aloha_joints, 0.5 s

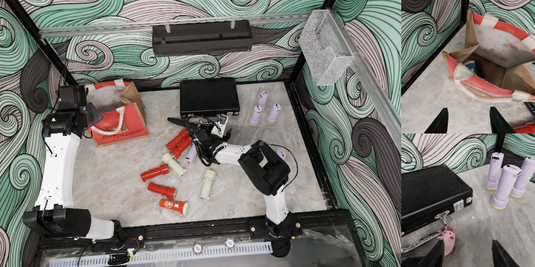R joints 40 114 63 -1 64 48, 418 -151 99, 79 -51 -33, -54 -84 0, 55. L joints 1 87 97 -62 -16 -30, 380 358 302, 60 29 -75, 55 -82 13, 46. Camera -111 -27 979, 50 -2 -87, -7 -100 -2
[0.013, 1.514, 1.684, -1.074, -0.286, -0.527, 0.50, 0.690, 1.984, 1.099, -0.016, 1.120, 0.846, 0.59]

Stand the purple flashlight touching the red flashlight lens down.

[0.013, 1.514, 1.684, -1.074, -0.286, -0.527, 0.49, 0.841, 2.053, 1.411, -0.686, 0.933, 1.245, 0.56]
